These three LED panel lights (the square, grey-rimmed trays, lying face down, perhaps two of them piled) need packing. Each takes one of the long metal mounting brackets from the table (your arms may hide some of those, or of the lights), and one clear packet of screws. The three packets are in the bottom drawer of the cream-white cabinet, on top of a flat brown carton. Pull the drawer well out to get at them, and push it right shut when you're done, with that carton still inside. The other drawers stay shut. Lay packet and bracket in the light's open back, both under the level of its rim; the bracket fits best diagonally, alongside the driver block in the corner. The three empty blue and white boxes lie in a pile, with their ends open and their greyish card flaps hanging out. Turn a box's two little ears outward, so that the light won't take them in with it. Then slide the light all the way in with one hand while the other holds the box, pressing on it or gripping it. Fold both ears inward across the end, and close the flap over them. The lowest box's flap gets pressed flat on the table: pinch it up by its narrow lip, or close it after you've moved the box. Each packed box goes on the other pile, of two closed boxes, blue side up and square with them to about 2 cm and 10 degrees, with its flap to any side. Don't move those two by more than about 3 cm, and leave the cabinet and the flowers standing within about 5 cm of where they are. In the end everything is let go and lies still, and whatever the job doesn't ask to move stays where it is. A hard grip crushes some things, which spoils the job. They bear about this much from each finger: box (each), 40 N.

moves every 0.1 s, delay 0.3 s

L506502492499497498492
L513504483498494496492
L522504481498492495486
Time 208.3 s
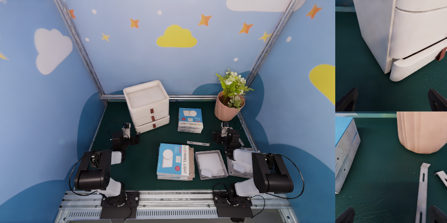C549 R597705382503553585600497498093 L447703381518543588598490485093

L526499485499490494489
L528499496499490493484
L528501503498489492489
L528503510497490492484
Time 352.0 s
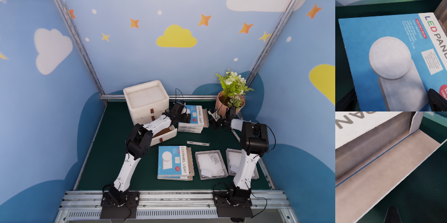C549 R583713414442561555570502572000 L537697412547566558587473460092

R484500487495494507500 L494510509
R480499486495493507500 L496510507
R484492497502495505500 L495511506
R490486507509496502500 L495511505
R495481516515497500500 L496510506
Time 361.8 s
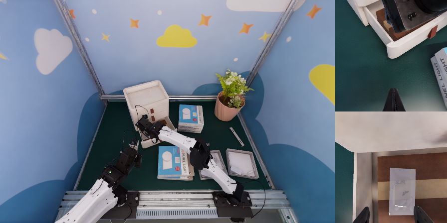C549 R471702380475581553593505536056 L462694340512566574598501482000

R509500508504504497500 L499503498
R506500506503503498500 L500503498
R504501504 L500502498
R503502503 L500502499
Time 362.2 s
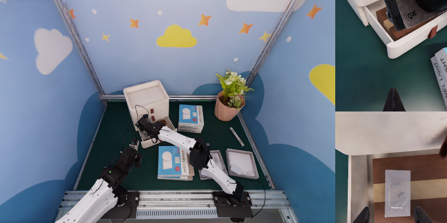C549 R473702382479580557594501533056 L462695340512566574598502482000

R502502501 L500502499
R501503500 L501501499
R500502500
hold
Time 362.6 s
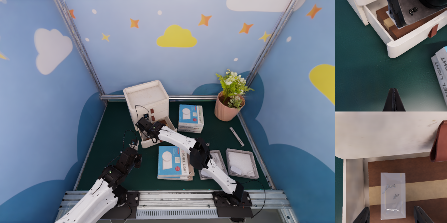C549 R474702382481579558595499532056 L462695340512567574598502482000

R498498500
R498498500
R498498500
hold
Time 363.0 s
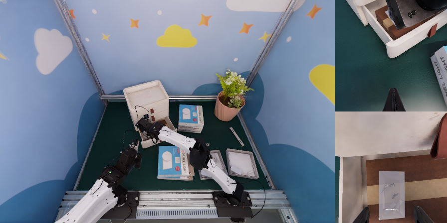C549 R474703382482579558595499532056 L462695340513567574598502481000

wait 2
R498504504
R497508508
R496508508
R497510509
R498508509
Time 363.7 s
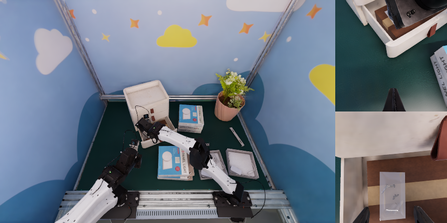C549 R473704383481579558595499531056 L462695340513567573598502481000

R497506508
R496504508
R497505505
R497505504
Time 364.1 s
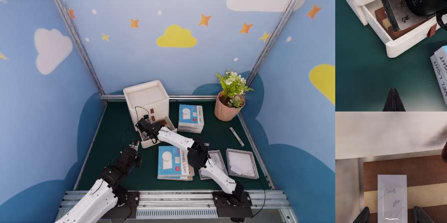C549 R473707385482579558595499531056 L462695340513567573598502481000

R498507504
R499509502
R501508501
R501507501
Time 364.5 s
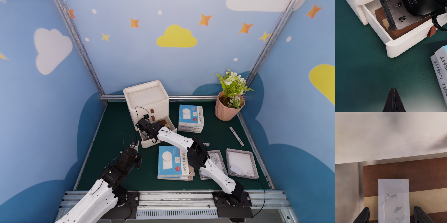C549 R472707386481578559595500531056 L462695340513567573598502481000

R501505501
R501504501
R501504501
R501504501
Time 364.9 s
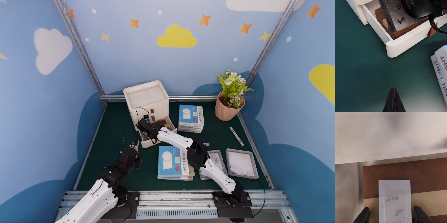C549 R472708386481578559595500531056 L462695340513567573598502481000

R501504501
R501504500
R500503500
R500503499
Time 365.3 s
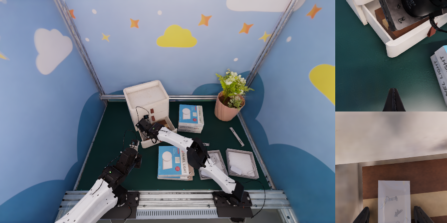C549 R473709386480579558595500531056 L462695340513567573598502481000

R500502499
hold
hold
R500500500500500500460
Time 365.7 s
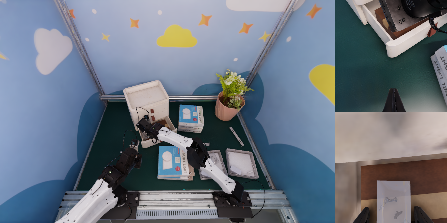C549 R473710386481579558595500532056 L462695340513567573598502481000

R500500500500500500460
R500500499500500499473
R500500499500500499474
R500500499500500500474
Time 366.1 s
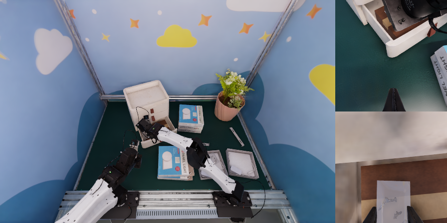C549 R473710386480579558595500532037 L462695340513567573598502481000

R500499500500500500474
R501485499502500500490
R501470498505500501490
R502456497507500502490
R504443497509500502490
R504429495510501504490
R504420493511500505490
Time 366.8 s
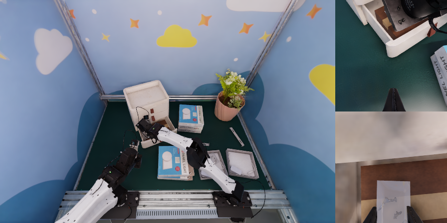C549 R473709386481579559595499532037 L462695340513567573598502481000

R509425492511501506490
R515433492510501507490
R527449491508502506490
R532459492507502506490
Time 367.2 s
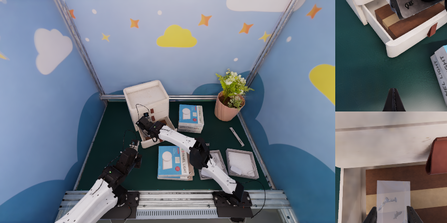C549 R475695385480575563595498532037 L462695340513567573598502481000

R537466493506502505490
R537467494506502506490
R527468501507502507490
R527469500506502507490
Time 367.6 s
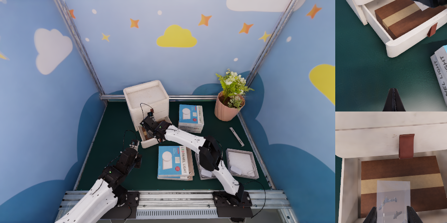C549 R485692379481576563595497532037 L462695340513567573598502481000

R529471498506502506490
R524474496504501505490
R526472496504501506490
R529472496504501507490
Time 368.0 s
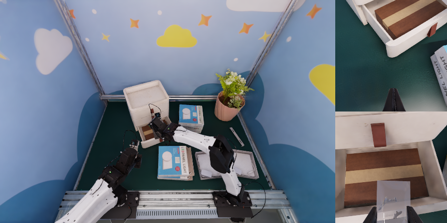C549 R496691377483575564595496530037 L462695340513567573598502481000

R538476491503501506490
R540475492504501506490
R538474492504501506490
R537476491504500506490
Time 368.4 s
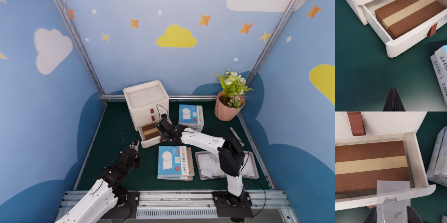C549 R507691375485576563596496528037 L462695340513567573598502481000

R537478491504500506490
R538481491503500505490
R538481491503500505490
R537482491503500505490
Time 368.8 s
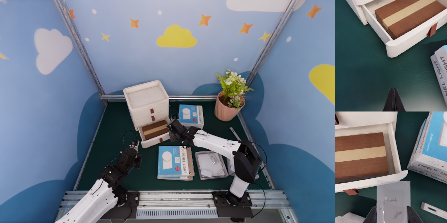C549 R521689371485576563596496527037 L462695340513567573598502481000

R538483490503500505490
R537484489503499505490
R537485489503499504490
R537486489503499504490
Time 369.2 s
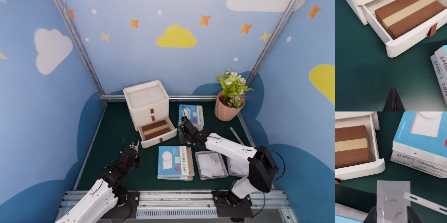C549 R535688368486576563597497524037 L462695340513567573598502481000

R537487488503498503490
R538489487502498503490
R537490486501497502490
R537492485500496502490
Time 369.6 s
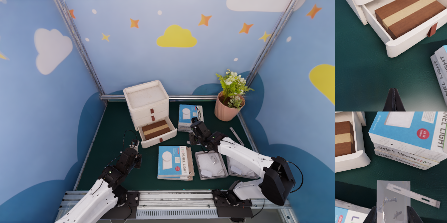C549 R551686365486576564598499522037 L462695340513567573598502481000

R536494483500496501490
R536496482500495501490
R535496482500495501490
R535496483500494501490
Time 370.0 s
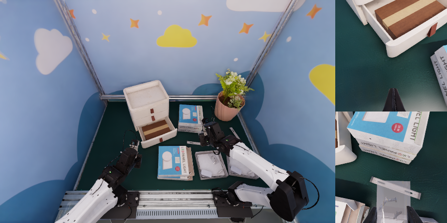C549 R563685362487576564598500521037 L462695340513567573598502481000

R533497483500494501490
R532498482500493501490
R530501482500492501490
R530503482501492501490
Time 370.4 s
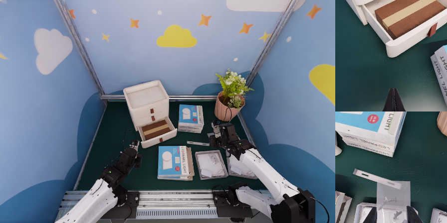C549 R578684359488576563598500519037 L462695340513567573598502481000

R529506483501492501490
R528507484502492501490
R526509486502492500490
R526511486503493500490
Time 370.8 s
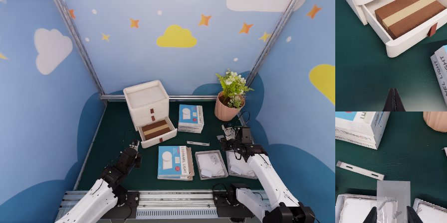C549 R592686355489578562598500518037 L462695340513567573598502481000

R512507490503492500490
R512510492503493501490
R515512493503493501490
R513510494503495501490
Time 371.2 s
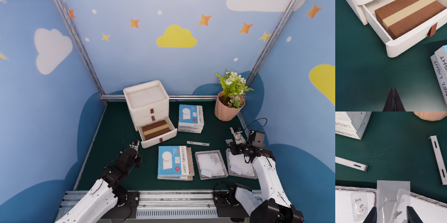C549 R605691351491578561599499516037 L462695340513567573598502481000

R516510495503495500490
R518510497505495499490
R516508498505496500490
R517511497504497500490
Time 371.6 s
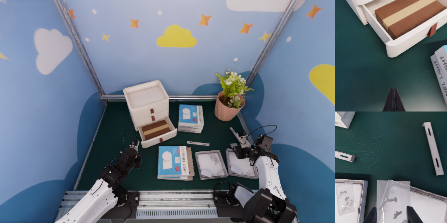C549 R611696348489580559598500519037 L462695340513567573598502481000

R519510497505497500490
R515508498505498500490
R515508498504498500490
R513506500505497500490
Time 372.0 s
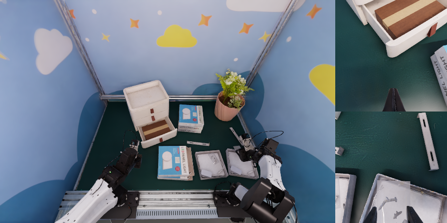C549 R620701346489581558599501516037 L462695340513567573598502481000

R515507499505498501490
R510502501505498500490
R507499503506497500490
R506498503506497500490
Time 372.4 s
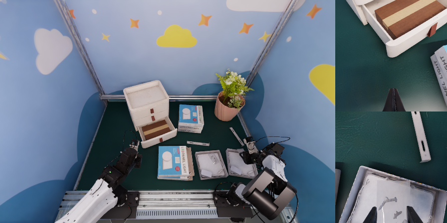C549 R626707343490581557599503514037 L462695340513567573598502481000

R507499502505498500490
R506497502505498500490
R505496503505497499490
R505495504505498500490
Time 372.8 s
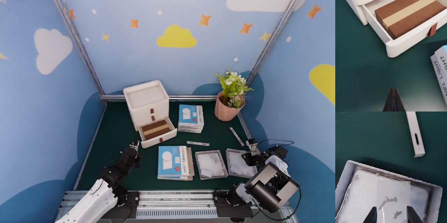C549 R630710342490581557599503514037 L462695340513567573598502481000

R506495504505498500490
R506494504505498500490
R505492506506498499490
R503489507506498499490
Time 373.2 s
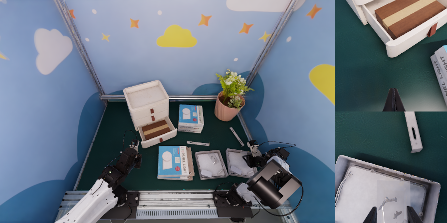C549 R631712341489582557599503514037 L462695340513567573598502481000

R502488508506498499490
R501488507506499499490
R501488507506499499490
R501488507505499500490
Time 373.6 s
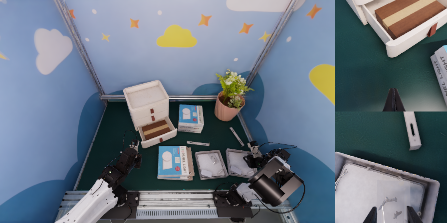C549 R632713341489582557599503515037 L462695340513567573598502481000

R501489505505499500490
R501491504503499499490
R499495501
R498497500
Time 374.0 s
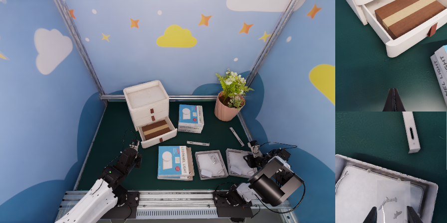C549 R633711343489579560599502516037 L462695340513567573598502481000

hold
hold
hold
hold
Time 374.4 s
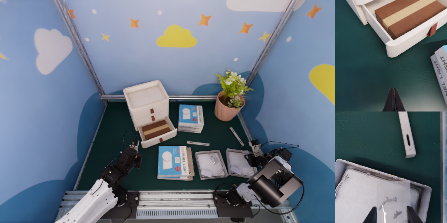C549 R633710343489578561599501516037 L462695340513567573598502481000

hold
hold
R501507499
R502513499
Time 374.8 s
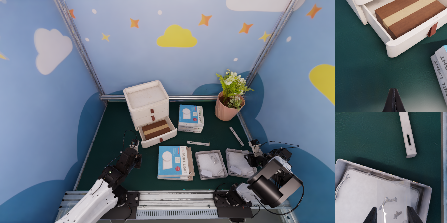C549 R633710343489579561599501516037 L462695340513567573598502481000

R502514499
R499519498
R497521497
R496521496
R497518496
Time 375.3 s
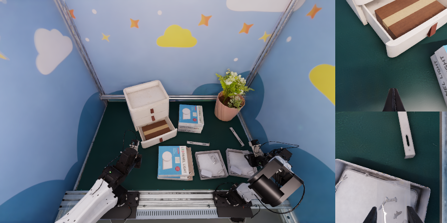C549 R634711344490578561599500516037 L462695340513567573598502481000

R497517497
R497518497
R496519496
R496519496
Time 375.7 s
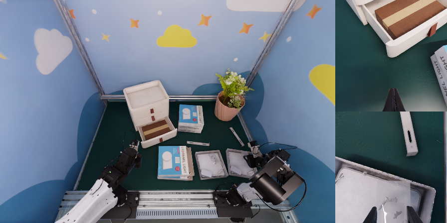C549 R634713343490578561599500517037 L462695340513567573598502481000

R497515496
R497513497
R497511497
R496511496
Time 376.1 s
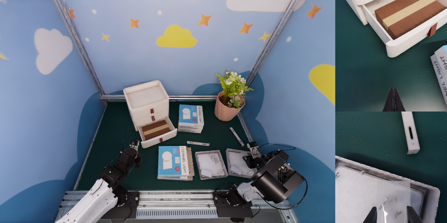C549 R634716343490578561599500517037 L462695340513567573598502481000

R495511496499501503490
R495511495499501503490
R495509496499500503490
R497504499
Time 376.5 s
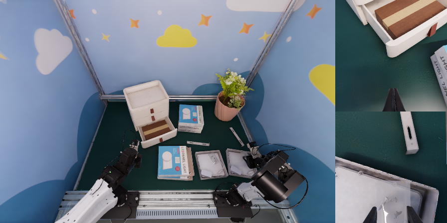C549 R634717343490579561599500516037 L462695340513567573598502481000

hold
hold
hold
hold
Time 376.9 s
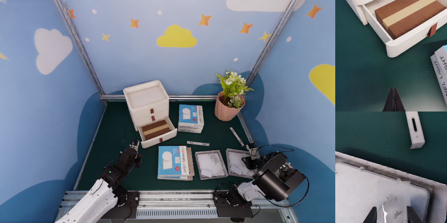C549 R633719342489579560599502516037 L462695340513567573598502481000

hold
R499501499500500500514 L510504510498497498500
R499501499500500500511 L520509519496494497500
R500492497499500500508 L527514525493493499500
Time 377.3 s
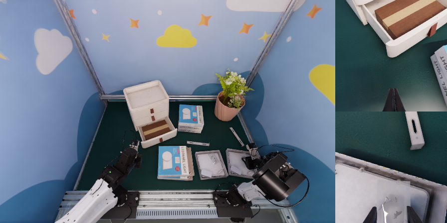C549 R633719342488578561599502516037 L462695340513567573598502481000

R501483495 L530509528494493499500
R502475494 L531499533498492496500
R505467495 L532498535499491495500
R504474497 L524494527502493495500
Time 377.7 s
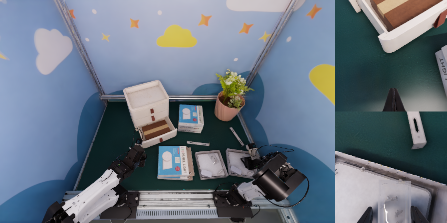C549 R632719342487579560599503517048 L467705343506578563599505484000

R501484498 L522496524501493496500
R499492498 L520497521501494496500
R501493499 L521500521499494497500
R502493500 L516499515500496498500
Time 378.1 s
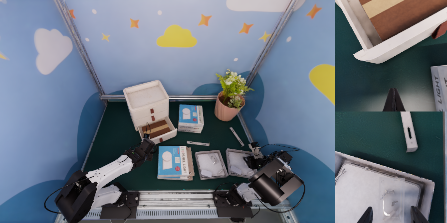C549 R633712341489579561599502516048 L474707350503580560599503490000

R503492501 L514498513500496498500
R504493501 L512498512500496498500
R504494501 L513499512500497499500
R502497500 L511499510500497499500
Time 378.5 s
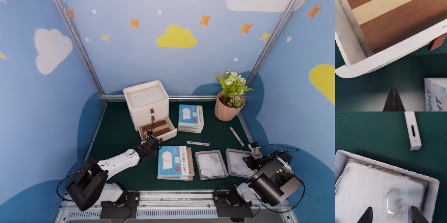C549 R632712340487579560599503517048 L478709355502582557600502494000

L511499509500498499500
L510498510500497499500
L510499509499498500500
L510499508
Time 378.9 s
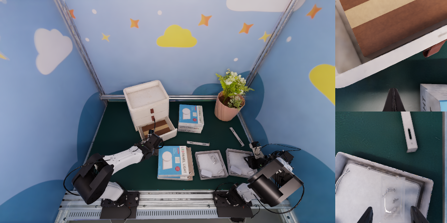C549 R633711340488579560599502516048 L481710357501583556600501497000

L507499505
L504499502
L503498501
L503498501
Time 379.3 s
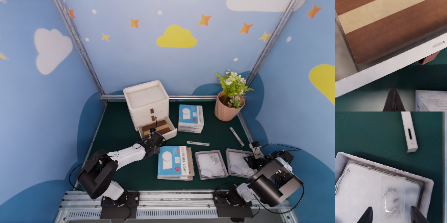C549 R633711340488579560599502516048 L483711360500583555600501498000

L503498501
L503498501
L502499501
hold
hold
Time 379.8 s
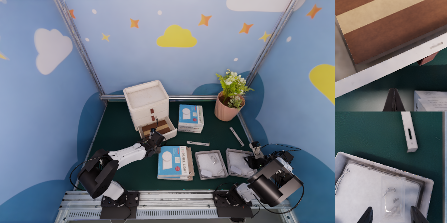C549 R633711340488579560599502516048 L484710360501583555600501498000

hold
hold
L500495511506500498500
L501492521512501497500
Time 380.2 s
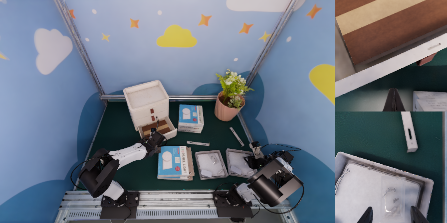C549 R633711340488579560599502516048 L483710360500584555600501499000

L501489530518501496500
L499489534521502496500
L491490539524501497500
L486489544527500498500
